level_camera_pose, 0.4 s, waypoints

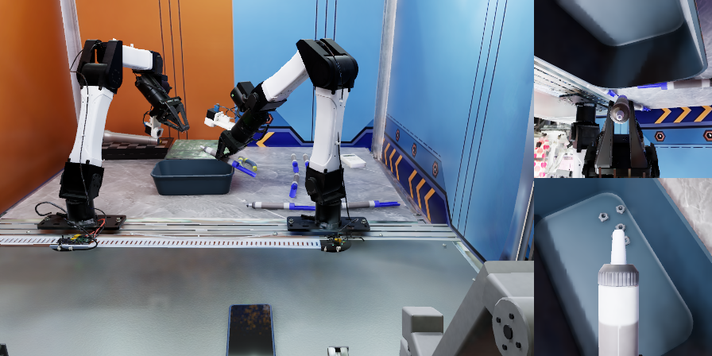R -135 375 1239, -61 74 27, 41 1 91, 18. L -257 303 1298, 65 69 -31, 41 2 91, 24. Camera 491, 0 34 94, 100 0 0
R466594560439574527541501591018 L436576574565569469541502591024

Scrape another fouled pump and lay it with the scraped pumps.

R475595564446577533553501585000 L436576574566569469541502591000
